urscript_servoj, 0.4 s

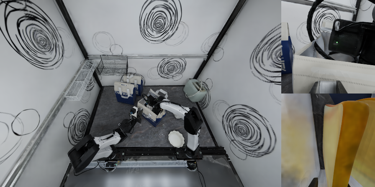R joints 41 113 91 -65 -3 0, 282 -41 100, -1 8 -100, 67 -74 -6, 30. L joints -46 67 15 56 -13 -6, 273 75 235, 83 -55 5, -55 -82 12, 22. Camera -104 83 901, 64 -1 -77, -1 -100 0
servoj([0.7154, 1.9654, 1.5947, -1.1398, -0.0546, -0.0017]) # right
rq_move(171) # right
servoj([-0.7951, 1.1764, 0.2640, 0.9710, -0.2291, -0.1133]) # left
rq_move(193) # left

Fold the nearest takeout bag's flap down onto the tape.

servoj([0.7144, 1.9535, 1.7299, -1.2725, -0.0640, 0.0052]) # right
rq_move(170) # right
servoj([-0.7921, 1.1948, 0.2564, 1.0159, -0.2415, -0.1115]) # left
rq_move(221) # left
